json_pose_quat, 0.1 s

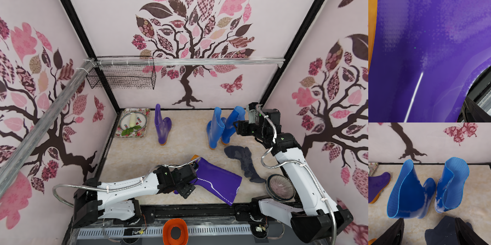R 342 -238 309, 80 20 -56, 14 -98 -14, 68. L 124 49 109, 28 -30 -91, -74 -67 0, 83. Camera -123 60 882, 64 -1 -77, -2 -100 0
{"right": {"position": [0.342, -0.238, 0.309], "rotation": [0.094, -0.883, -0.032, -0.458], "gripper": 0.068}, "left": {"position": [0.124, 0.049, 0.109], "rotation": [0.083, 0.894, -0.396, 0.194], "gripper": 0.083}}

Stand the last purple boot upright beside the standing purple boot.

{"right": {"position": [0.297, -0.223, 0.317], "rotation": [0.069, -0.842, -0.177, -0.505]}, "left": {"position": [0.134, 0.076, 0.150], "rotation": [0.073, 0.851, -0.485, 0.189], "gripper": 0.042}}
